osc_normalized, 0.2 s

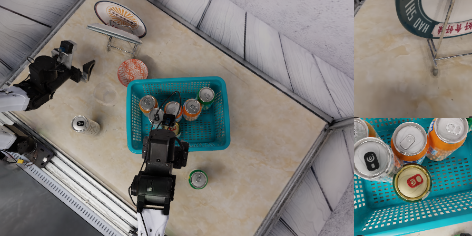R 312 -125 208, 45 23 -86, 45 -89 0, 74. L 382 336 85, 87 13 -48, 11 -99 -6, 88. Camera 277 -188 960, 15 11 -98, 59 -81 0

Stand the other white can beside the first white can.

[0.027, 0.126, 0.032, 0.008, -0.007, 0.054, -0.66, 0.000, 0.000, 0.000, 0.000, 0.000, 0.000, -1.00]
